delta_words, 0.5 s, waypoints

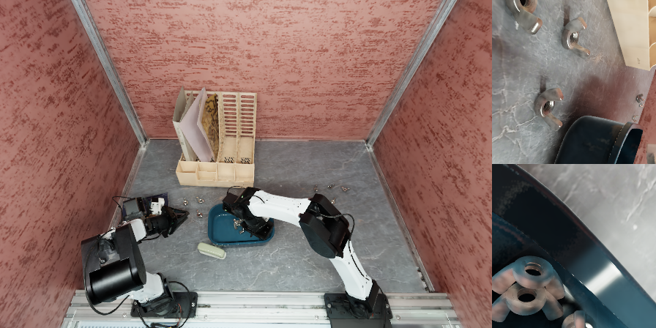R 66 872 370, 27 96 4, 79 -20 -58, 4. L -225 827 420, 65 52 55, 38 -85 36, 15. Camera 896, 0 78 63, 100 0 0

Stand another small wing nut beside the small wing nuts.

R right 6 up 74 away 2 ccw 2 close 4 L right 42 up 13 near 25 tipnear 9 cw 8 tipleft 12 open 20
